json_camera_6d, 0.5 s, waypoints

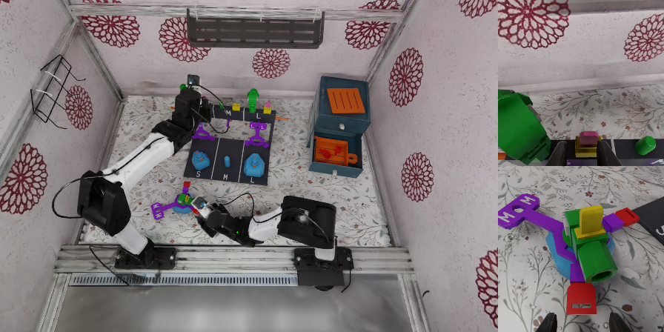R -169 171 947, -71 -19 68, 58 -71 40, 42. L -165 -224 899, 9 -62 78, 99 11 -2, 27. Camera 972, 2 -48 -88
{"right": {"position": [-0.169, 0.171, 0.947], "rotation": [-0.410, -0.680, -0.608, 0.577, -0.710, 0.404], "gripper": 0.042}, "left": {"position": [-0.165, -0.224, 0.899], "rotation": [0.072, -0.779, -0.623, 0.994, 0.110, -0.023], "gripper": 0.027}}

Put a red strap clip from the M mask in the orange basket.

{"right": {"position": [-0.188, 0.166, 0.960], "rotation": [-0.398, -0.669, -0.627, 0.576, -0.715, 0.397], "gripper": 0.042}, "left": {"position": [-0.162, -0.220, 0.876], "rotation": [0.062, -0.766, -0.640, 0.993, 0.110, -0.036], "gripper": 0.027}}
